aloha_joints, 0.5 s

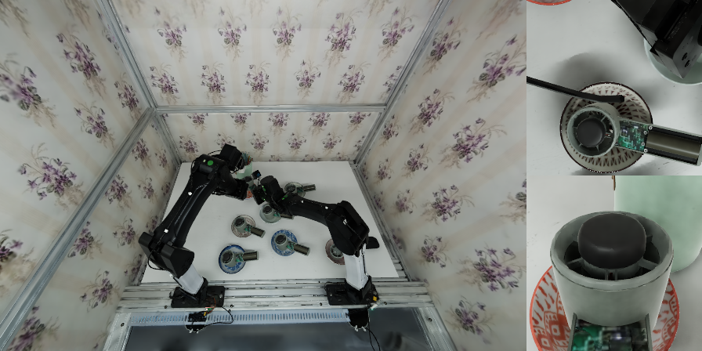R joints 42 118 82 3 6 3, 429 80 144, 69 49 -53, 59 -81 2, 36. L joints -25 95 110 -85 4 -7, 306 148 282, 27 -19 -94, -34 -94 9, 59. Camera -122 58 896, 65 -2 -76, -2 -100 1
[-0.438, 1.664, 1.915, -1.491, 0.072, -0.114, 0.66, 0.737, 2.052, 1.431, 0.044, 0.109, 0.058, 0.40]

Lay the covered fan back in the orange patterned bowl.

[-0.441, 1.671, 1.918, -1.489, 0.062, -0.117, 0.67, 0.746, 2.112, 1.494, 0.007, 0.134, 0.078, 0.00]
